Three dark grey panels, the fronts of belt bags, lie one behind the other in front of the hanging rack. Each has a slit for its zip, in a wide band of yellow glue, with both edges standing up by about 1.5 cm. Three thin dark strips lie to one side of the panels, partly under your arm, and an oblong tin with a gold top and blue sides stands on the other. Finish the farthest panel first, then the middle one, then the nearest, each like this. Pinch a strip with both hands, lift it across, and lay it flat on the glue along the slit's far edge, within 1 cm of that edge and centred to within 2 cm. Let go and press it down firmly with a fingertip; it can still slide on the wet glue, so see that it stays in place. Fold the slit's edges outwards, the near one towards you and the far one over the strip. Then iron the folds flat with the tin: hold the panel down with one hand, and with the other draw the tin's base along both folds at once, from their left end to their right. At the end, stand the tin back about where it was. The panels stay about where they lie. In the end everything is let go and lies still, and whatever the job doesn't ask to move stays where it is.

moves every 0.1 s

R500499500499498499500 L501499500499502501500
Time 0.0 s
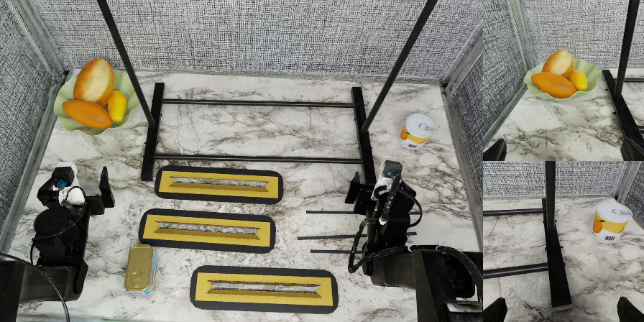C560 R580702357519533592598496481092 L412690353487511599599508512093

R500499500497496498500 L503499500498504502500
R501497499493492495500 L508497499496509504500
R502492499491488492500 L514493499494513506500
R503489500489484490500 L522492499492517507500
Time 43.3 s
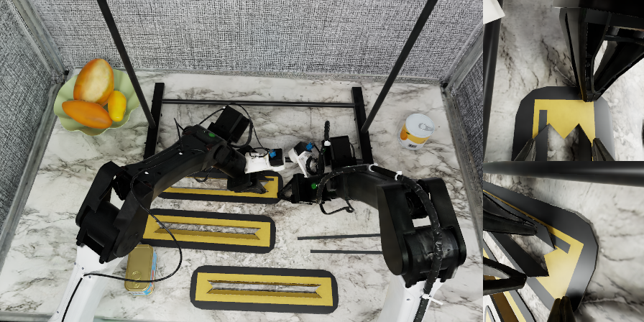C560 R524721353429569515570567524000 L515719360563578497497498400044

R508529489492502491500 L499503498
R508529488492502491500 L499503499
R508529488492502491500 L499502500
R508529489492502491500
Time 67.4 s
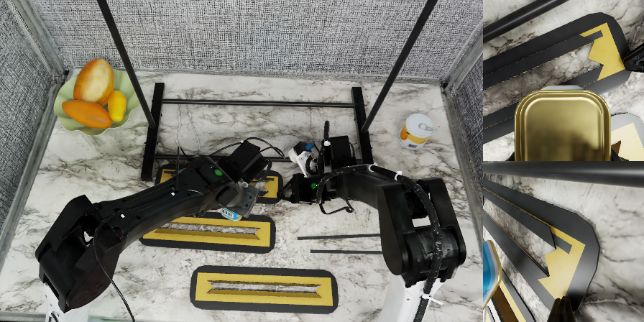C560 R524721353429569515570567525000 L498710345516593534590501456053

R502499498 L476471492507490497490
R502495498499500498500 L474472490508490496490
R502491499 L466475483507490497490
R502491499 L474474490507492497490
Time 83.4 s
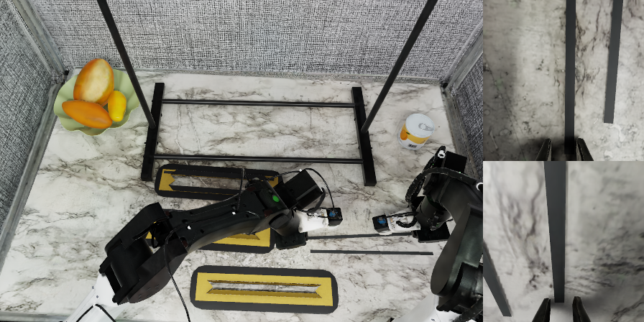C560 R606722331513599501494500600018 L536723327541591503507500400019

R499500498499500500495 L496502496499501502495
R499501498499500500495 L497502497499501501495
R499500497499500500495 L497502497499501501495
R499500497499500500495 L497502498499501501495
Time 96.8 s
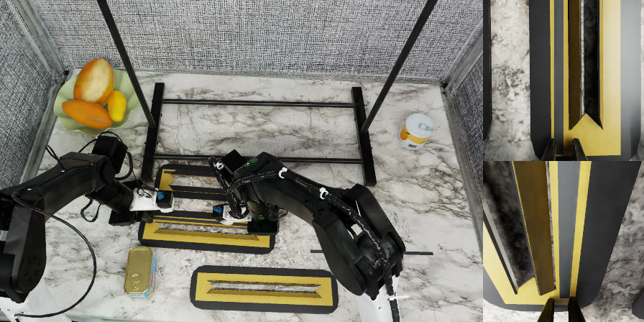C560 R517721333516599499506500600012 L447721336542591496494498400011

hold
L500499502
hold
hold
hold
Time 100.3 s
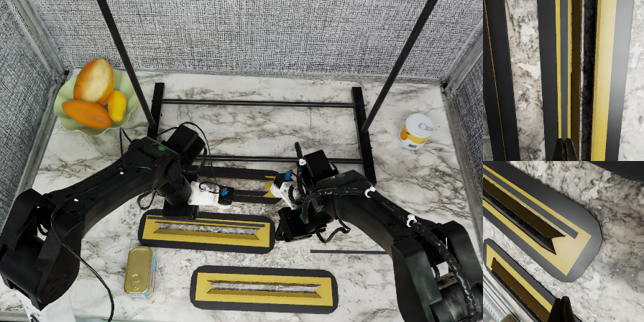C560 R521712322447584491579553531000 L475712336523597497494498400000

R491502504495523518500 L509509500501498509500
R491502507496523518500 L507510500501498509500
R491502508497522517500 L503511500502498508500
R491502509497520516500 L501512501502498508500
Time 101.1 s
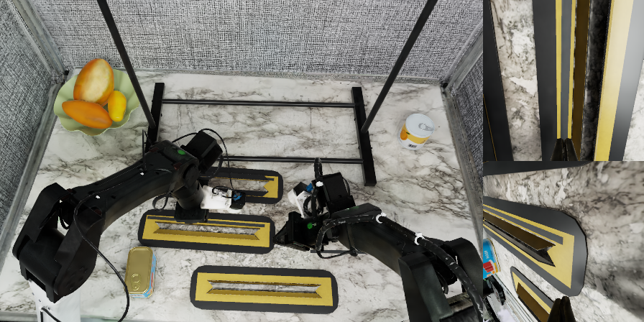C560 R520716322432573505573568499000 L478716336515599496496497400000

R495501505502501505500 L499514502502500503500
R496503503502500504500 L498515500502500503500
R497504502502499503500 L497516499501500504500
R497504501501499503500 L497515498501500504500
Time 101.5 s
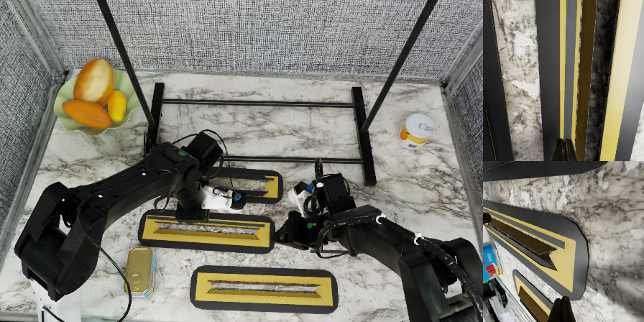C560 R520716323431572507572569498000 L478718337516599497496498400000

R497503501501499503500 L497513499501500504500
R497504501500499503500 L497511498501500504500
R497504500 L497510498501500504500
R498504500 L497510497501500504500
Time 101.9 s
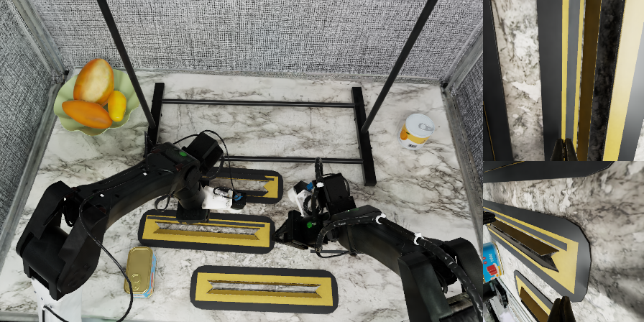C560 R519715323430571508571570499000 L478719337515599497496498400000

R498504500 L497510497501500504500
R499504499 L497508497501500503500
R499502500 L498505499
L499502501
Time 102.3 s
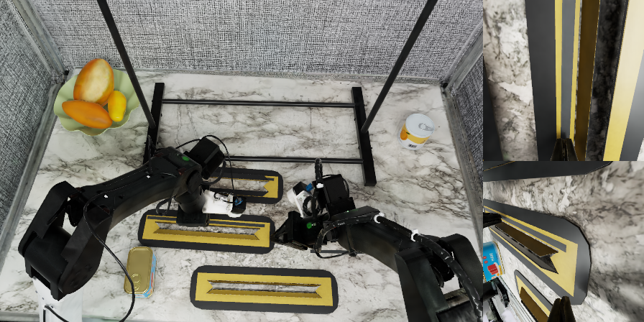C560 R519716323429570507570571499000 L477721336512599498496498400000

hold
hold
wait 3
R499503499
R498505499 L500501498
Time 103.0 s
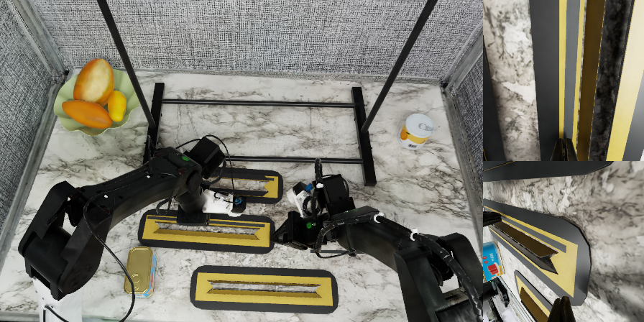C560 R519717323429570507570571499000 L477721336512599499496499400000

R496510498 L500503498
R494513497501499499500 L500504498
R494513498 L501504498
R493511499 L501504499
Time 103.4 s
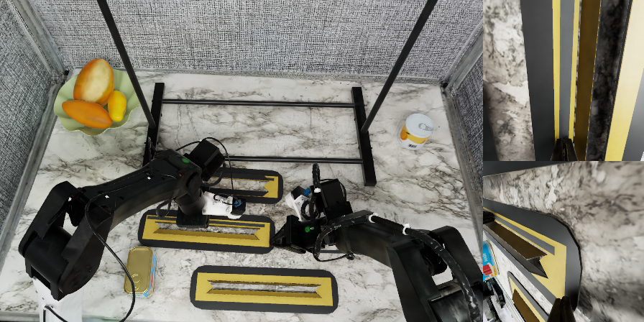C560 R518720322429570506570571499000 L477722336512599498496499400000

R496510500501500499500 L499506497499500500500
R499511500500501498500 L497510495498500501500
R503513497498502496500 L494514492496500503500
R506516494496502494500 L491518489495500505500
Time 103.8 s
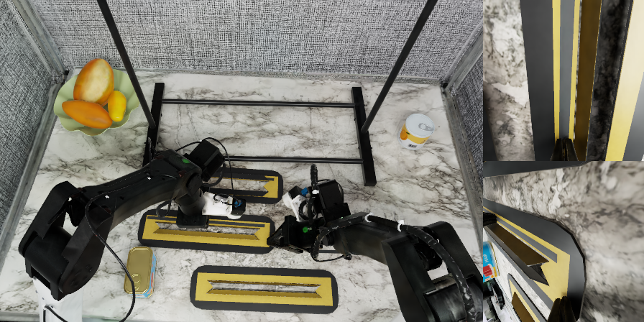C560 R517721323427568507568573501000 L477722335512599498496499400000

R508518492495503492500 L489521487494500506500
R509519490494503492500 L488524486494500507500
R510520489494503491500 L486525485493500507500
R510520489494503491500 L486526485493500507500
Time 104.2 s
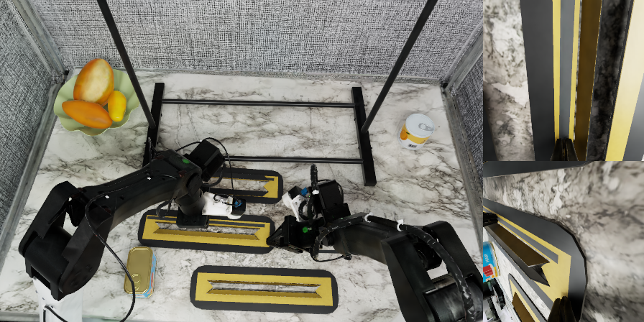C560 R517721323427568507568573501000 L477722335512599498496499400000

R511522489493503490500 L485528483492500508500
R512523488492503490500 L483530482491500509500
R512524487492504489500 L482532480491500510500
R513525486492504488500 L481533480490500510500
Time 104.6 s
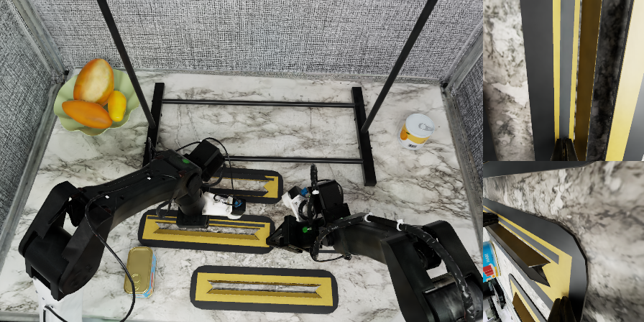C560 R516721323426567507568574501000 L477722335512599498496499400000

R513525486491504488500 L481533480490500510500
R514525486492504488500 L482533479490500509500
R514525486492503488500 L482533479490500510500
R513525486492503488500 L482533479490500510500
R513525486492503488500 L482532479490500509500
R513525486492503488500 L482533479490500509500
R514525486492503488500 L482533479490500509500
R514525486492503488500 L482532480490500509500
R513525486492503488500 L485528483492500508500
R513525486492503488500 L487524485493500507500
R513525486492503488500 L491513490495500504500
R513525486492503488500 L496501495498501500500
R513525486492503488500 L498487497499501499500
R514525486492503488500 L500473498500501498500
R514525486492503488500 L510467496499500493500
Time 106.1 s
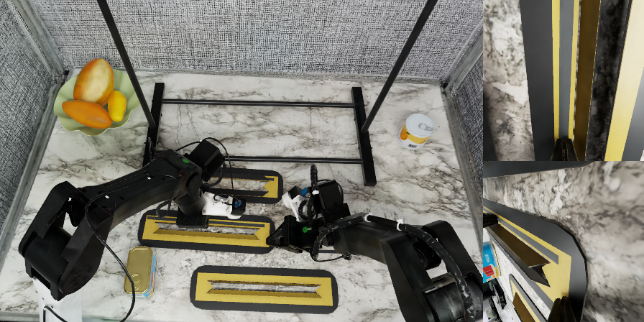C560 R516721323426567507568574501000 L477722335511599497496498400000

R514525486492503488500 L521461494499500488500
R514525486492503488500 L537463493500500479500
R513525486492503488500 L548467492501500473500
R513525486492503488500 L541473494501500477500
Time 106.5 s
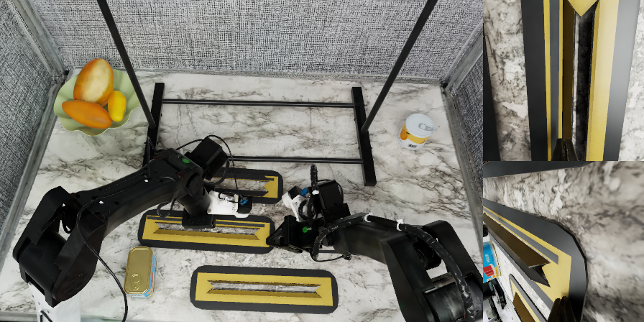C560 R516721323426567507568574501000 L485717332524597496496497400000

R514525486492503488500 L543478493501500476500
R513525486492503488500 L544480495501500475500
R513525486492503488500 L540479496501500476500
R514525486492503488500 L539477498502500476500
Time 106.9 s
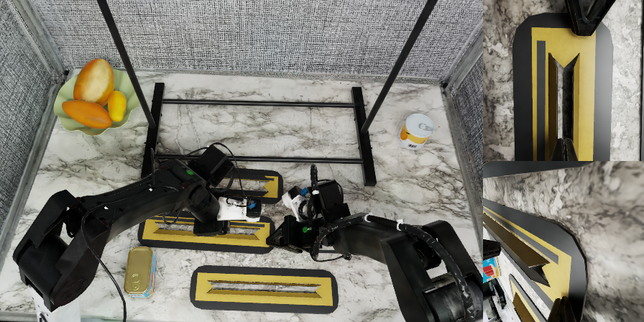C560 R516721323426567507568574501000 L494718329539592493496495400000

R514525486492503488500 L538475500503500477500
R514525486492503488500 L536475500503500478500
R513525486492503488500 L533474500503500480500
R513525486492503488500 L525474502503500484500
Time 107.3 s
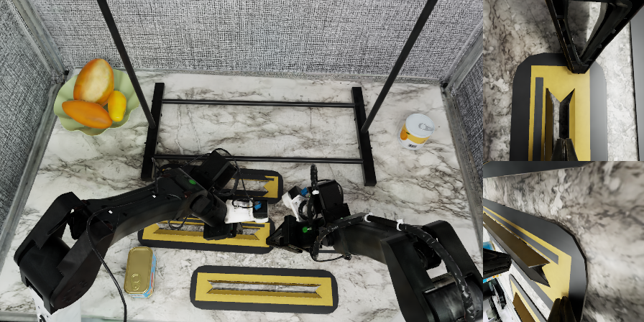C560 R516721323426567507568574501000 L501718328551586494496495400000

R514525486492503488500 L521477503503500486500
R514525486492503488500 L518480502503501487500
R514525486492503488500 L517483501503501488500
R514525486492503488500 L516485500503501489500
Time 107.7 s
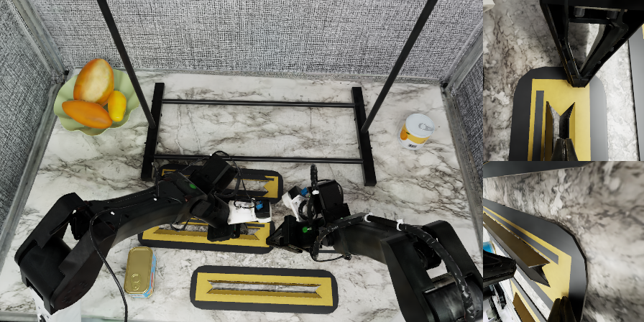C560 R516721323426567507568574501000 L504718328556583494497495400000

R514525486492503488500 L515484501503501490500
R514525486492503488500 L513486502503501491500
R514525486492503488500 L511488503503501492500
R514525486492503488500 L509488503503501493500
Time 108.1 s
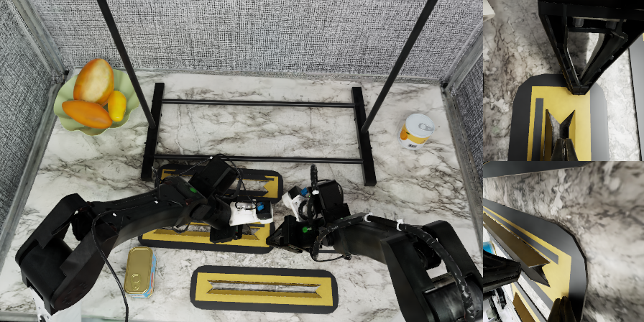C560 R516721323426567507568574501000 L505718327558581496497496400000

R513525486492503488500 L508488502502502494500
R514525486492503488500 L508487501502502494500
R514525486492503488500 L508487501502502494500
R514525486492503488500 L508487501502502494500
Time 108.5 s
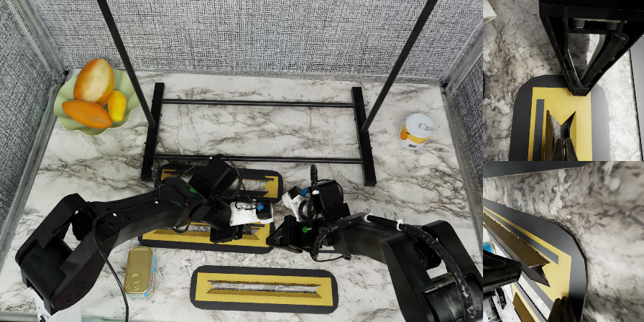C560 R516721323426567507568574501000 L506718328559581496497497400000

R513525486492503488500 L507487501502502495500
R513525486492503488500 L506488501502501495500
R513525486492503488500 L505489501502501496500
R514525486492503488500 L504491501502501497500
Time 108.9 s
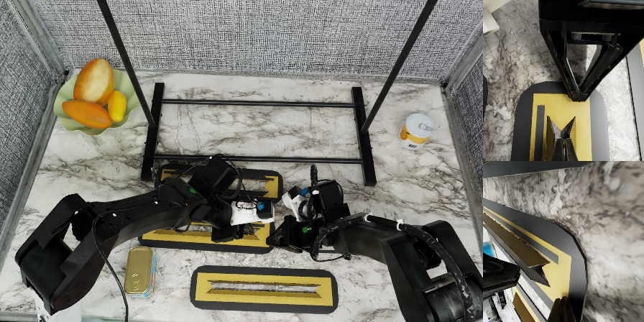C560 R516721323426567507568574501000 L507717328562579496496498400000

R514525486492503488500 L502492501
R513525486492503488500 L501494501
R513525486492503488500 L500497501
R514525486492503488500
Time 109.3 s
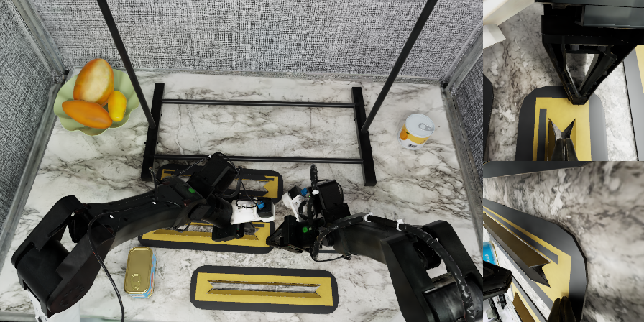C560 R516721323426567507568574501000 L508715328563578496496499400000

R514525486492503488500
R514525486492503488500
R514525486492503488500 L500501501
R514525486492503488500 L500502501
R513525486492503488500 L501504500
R513525486492503488500 L502507500
R514525486492503488500 L502510500
R514525486492503488500 L501513500
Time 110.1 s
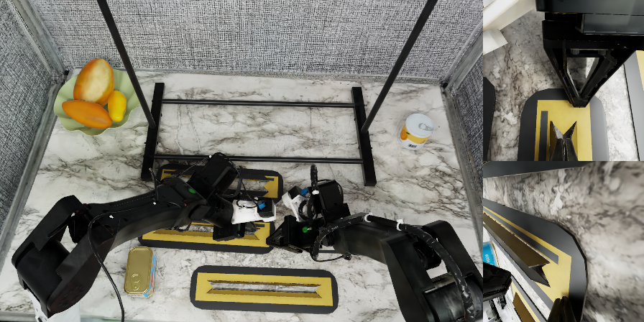C560 R516721323426567507568574501000 L509715328564577497495500400000

R513525486492503488500 L500516499
R513525486492503488500 L498518498
R514525486492503488500 L498519498498499502500
R514525486492503488500 L498519498497499503500
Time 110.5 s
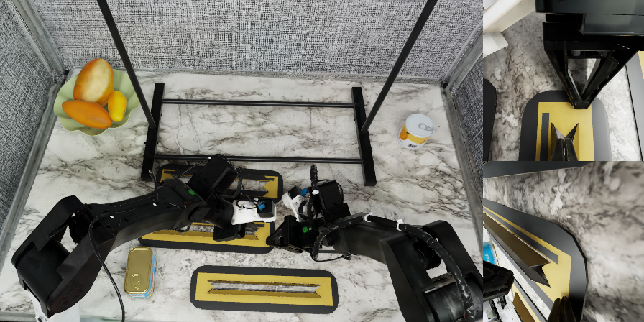C560 R516721323426567507568574501000 L509715328565576498495501400000

R514525486492503488500 L498518498497499503500
R514525486492503488500 L498517498497499503500
R513525486492503488500 L498517498497499503500
R513525486492503488500 L498517498497499503500
R514525486492503488500 L498517498497499503500
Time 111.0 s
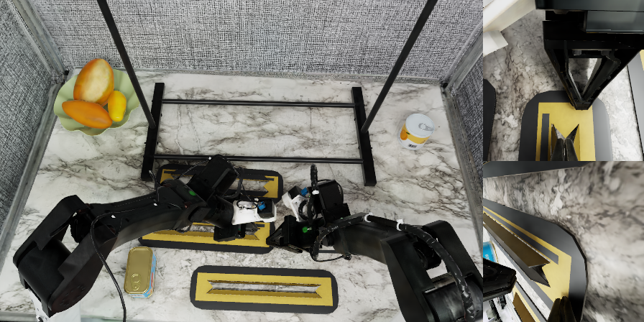C560 R516721323426567507568574501000 L509716328564576498495501400000

R514525486492503488500 L497515498497499503500
R514525486492503488500 L497510498
R513525486492503488500 L498504500
R513525486492503488500
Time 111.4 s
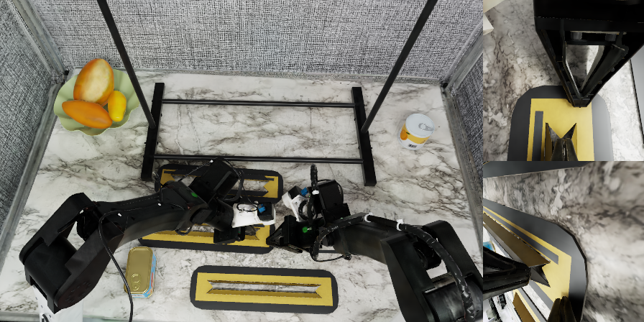C560 R516721323426567507568574501000 L508719327563578496496498400000

R514525486492503488500
R514525486492503488500
R514525486492503488500 L500501501501500501540
R514525486492503488500 L500501501500500501540
R513525486492503488500 L499501500500500501528
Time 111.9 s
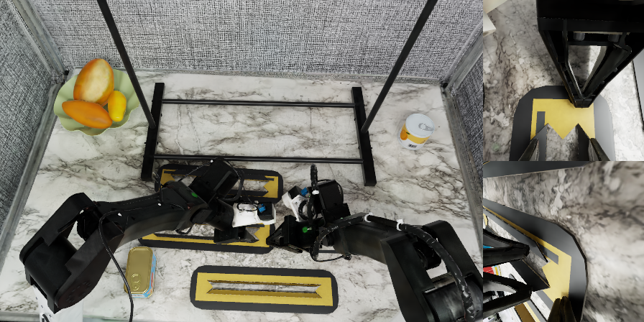C560 R516721323426567507568574501000 L508720328563578497496499400040

R514525486492503488500 L499500499500500501506
R514525486492503488500
R513525486492503488500
R513525486492503488500
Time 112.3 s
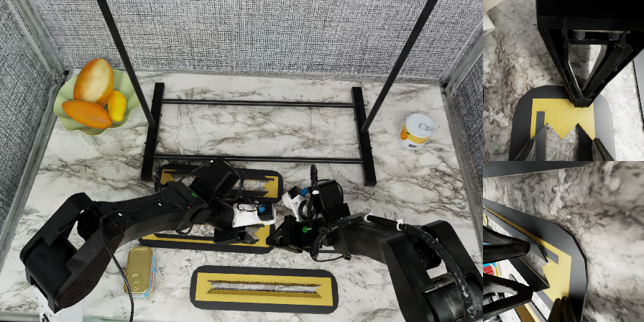C560 R516721323426567507568574501000 L508720328563578497496499400044

R514525486492503488500
R514525486492503488500
R514525486492503488500
R514525486492503488500 L500500501
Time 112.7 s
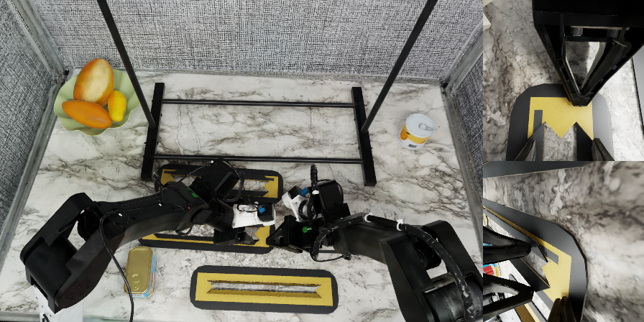C560 R516721323426567507568574501000 L508720327562578496496498400044

R514525486492503488500 L501502501
R514525486492503488500 L501502501
R514525486492503488500 L501502501
R514525486492503488500 L501502501
R514525486492503488500 L501502501
R514525486492503488500 L501502501
R514525486492503488500 L501502501
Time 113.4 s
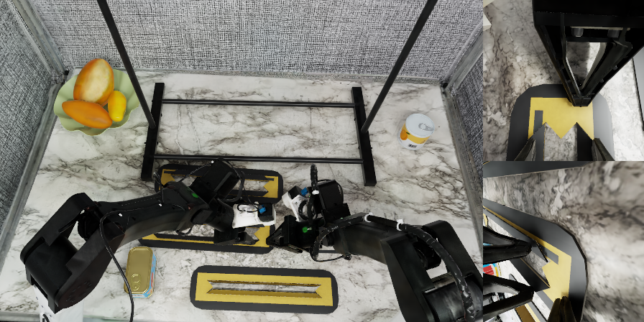C560 R516721323426567507568574501000 L508720328562578497496499400044

R514525486492503488500
R514525486492503488500
R513525486492503488500
R514525486492503488500
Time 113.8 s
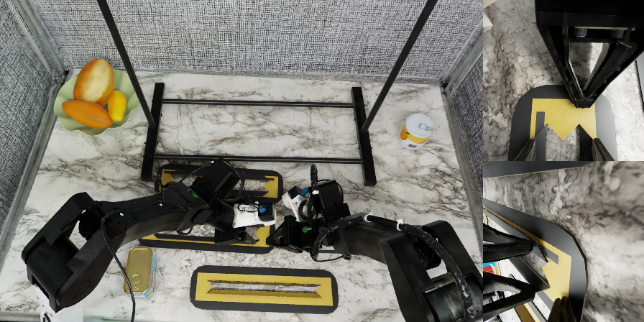C560 R516721323426567507568574501000 L508720328562578497496499400044

R514525486492503488500
R514525486492503488500 L499495499
R514525486492503488500 L499490499
R513525486492503488500 L498480499499497500500
R513525486492503488500 L497471498498493501500
R514525486492503488500 L493465498498486502500
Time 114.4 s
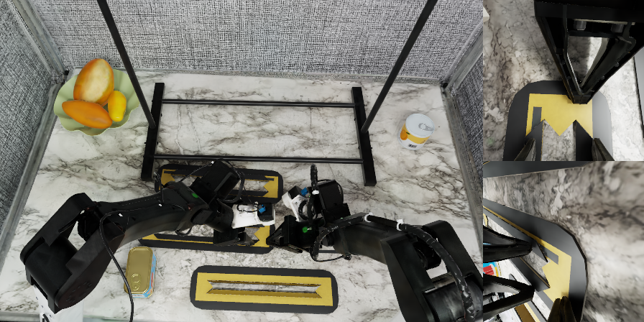C560 R516721323426567507568574501000 L507720327561580497500496400044

R514525486492503488500 L491460498498480502500
R514525486492503488500 L484463496498475502500
R514525486492503488500 L477470493497472503500
R513525486492503488500 L468477491496471504500
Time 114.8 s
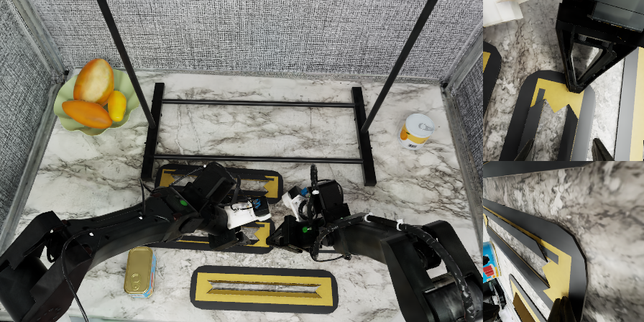C560 R516721323426567507568574501000 L504712325558581507518495402044

R513525486492503488500 L465477491496470504500
R514525486492503488500 L461477490497470504500
R514525486492503488500 L459478489497470504500
R514525486492503488500 L469483493498478502500
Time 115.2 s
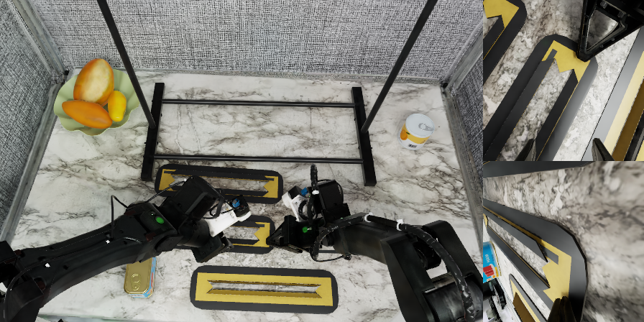C560 R516721323426567507568574501000 L491707320549585519546493412044

R514525486492503488500 L467486492498479502535
R513525486492503488500 L464488490498478503535
R514525486492503488500 L467489490498481503518
R514525486492503488500 L465486490499479503500
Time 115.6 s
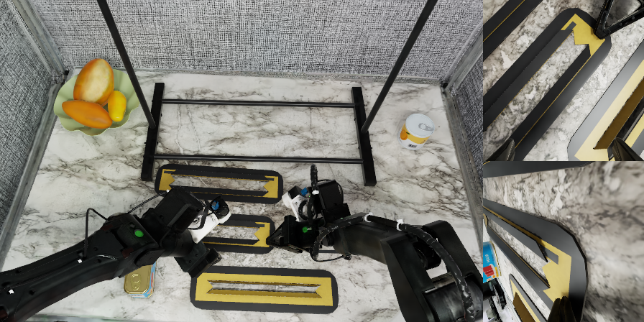C560 R516721323426567507568574501000 L482706316543587525562492422079

R514525486492503488500 L462488489498478503500
R513525486492503488500 L465492488498481503500
R514525486492503488500 L462492487498479503500
R514525486492503488500 L459493487498477504500
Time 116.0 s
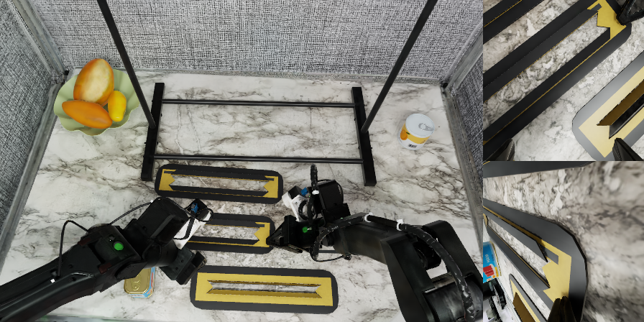C560 R516721323426567507568574501000 L473704312535589530575492435079

R514525486492503488500 L465494489498481503500
R514525486492503488500 L462494488498479504500
R514525486492503488500 L460496487497477505500
R513525486492503488500 L466497489498481504500
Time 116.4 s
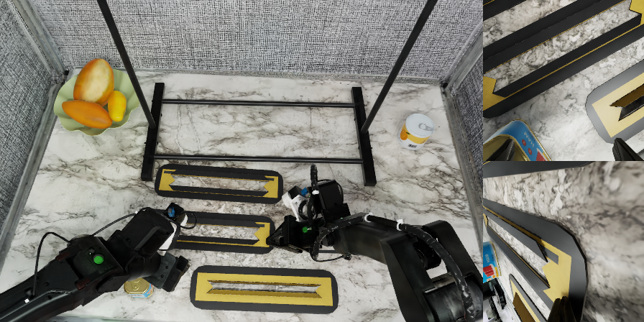C560 R516721323426567507568574501000 L463703308526591533586493450079

R514525486492503488500 L467498489498480504500
R514525486492503488500 L468499490498480504500
R514525486492503488500 L470499491498480504500
R514525486492503488500 L472499492499480504500
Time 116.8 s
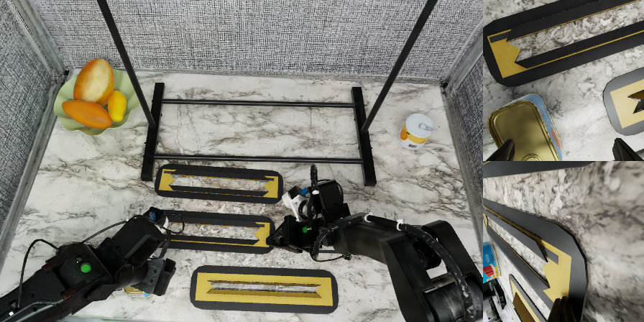C560 R516721323426567507568574501000 L456704305519592534593494464079

R514525486492503488500 L475499493499481504500
R514525486492503488500 L477500493499483504500
R514525486492503488500 L480499494500485504500
R514525486492503488500 L484498496501489503500
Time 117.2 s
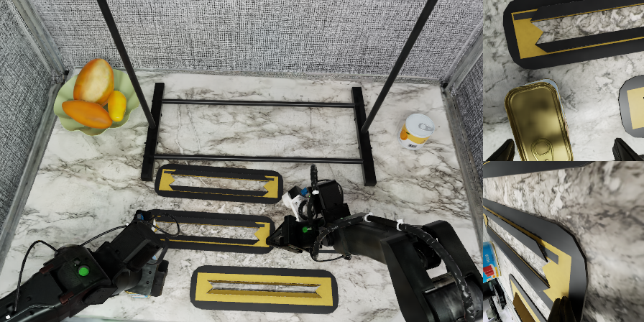C560 R516721323426567507568574501000 L451705302510594533598497479079

R513525486492503488500 L486498497501488503500
R514525486492503488500 L485499498500486503500
R514525486492503488500 L485500497500484504500
R513525486492503488500 L486500498500486504500
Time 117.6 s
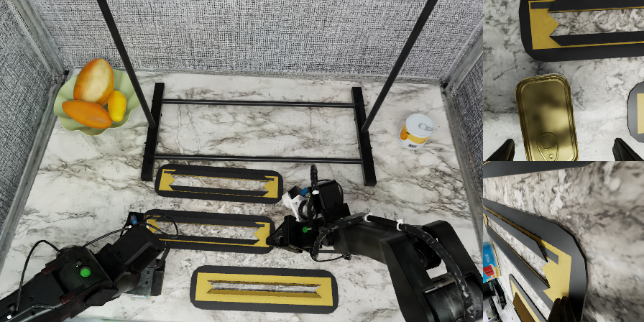C560 R516721323426567507568574501000 L449706301505594532600498490079

R514525486492503488500 L488499498500488504500
R514525486492503488500 L489498500501489503500
R514525486492503488500 L491496500501491503500
R514525486492503488500 L492495501502494502500
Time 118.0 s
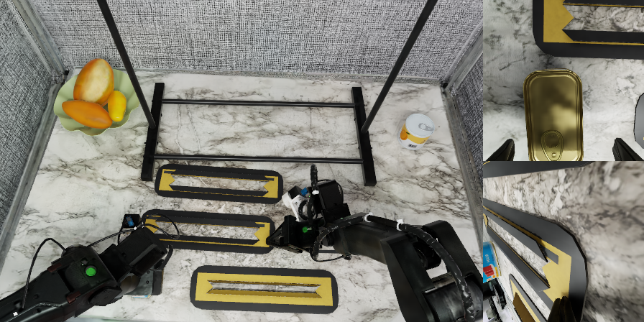C560 R516721323426567507568574501000 L448707301501595531600500499079

R514525486492503488500 L493494502502496502500
R513525486492503488500 L494493502503497502500
R514525486492503488500 L494493502503498502500
R514525486492503488500 L496493502503498501500
